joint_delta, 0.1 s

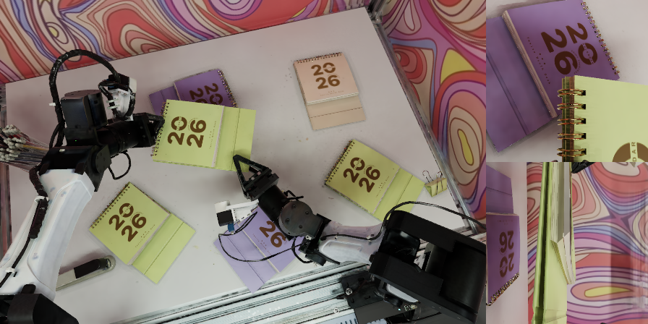R joints 48 103 26 74 22 -87, 331 -38 140, 91 42 -4, 5 0 100, 33. L joints -14 109 84 -24 26 -10, 472 117 144, 47 -57 -67, -34 -82 46, 15. Camera 142 4 790, 28 -7 -96, -25 -97 0

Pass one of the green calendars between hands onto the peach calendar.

R494504497491487512499 L500500500500499500485
